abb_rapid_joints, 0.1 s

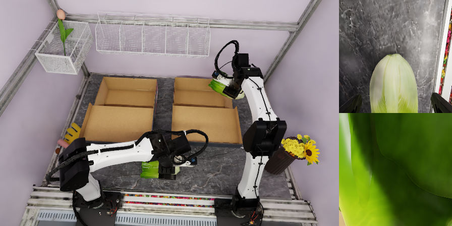R joints 5 121 122 -62 8 -59, 517 -289 199, 48 -11 -87, 75 -46 47, 64. L joints -66 94 71 -55 -2 24, 141 -5 107, 9 -18 -98, -100 0 -9, 91. Camera -118 4 908, 55 1 -83, 5 -100 2
T_ROB_R: MoveAbsJ [4.7,121.2,122.2,-62.4,8.4,-58.8], vmax, fine, tool0;
T_ROB_R: g_MoveTo 64.5;
T_ROB_L: MoveAbsJ [-66.1,94.1,71.2,-54.9,-1.5,24.2], vmax, fine, tool0;
T_ROB_L: g_MoveTo 91.4;

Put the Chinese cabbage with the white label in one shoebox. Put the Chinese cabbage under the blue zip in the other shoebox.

T_ROB_R: MoveAbsJ [7.5,124.6,124.7,-59.4,4.9,-65.5], vmax, fine, tool0;
T_ROB_R: g_MoveTo 58.8;
T_ROB_L: MoveAbsJ [-65.4,92.6,69.6,-54.3,-1.7,24.4], vmax, fine, tool0;
T_ROB_L: g_MoveTo 91.2;
